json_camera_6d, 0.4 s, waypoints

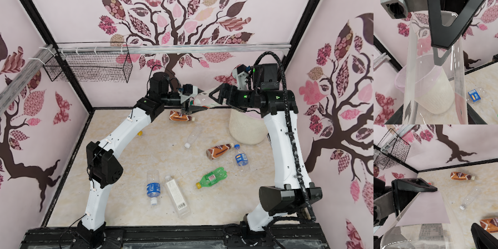R 126 -96 678, -62 -12 78, 76 18 63, 88. L 68 -94 729, 100 4 8, -2 98 -22, 57. Camera 887, -1 -63 -77
{"right": {"position": [0.126, -0.096, 0.678], "rotation": [0.216, -0.976, 0.016, 0.757, 0.178, 0.628], "gripper": 0.088}, "left": {"position": [0.068, -0.094, 0.729], "rotation": [0.085, -0.215, -0.973, -0.025, 0.976, -0.218], "gripper": 0.057}}

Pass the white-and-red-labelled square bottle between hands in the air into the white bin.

{"right": {"position": [0.126, -0.103, 0.672], "rotation": [0.230, -0.973, -0.016, 0.755, 0.168, 0.634], "gripper": 0.074}, "left": {"position": [0.068, -0.094, 0.729], "rotation": [0.085, -0.215, -0.973, -0.025, 0.976, -0.218], "gripper": 0.042}}
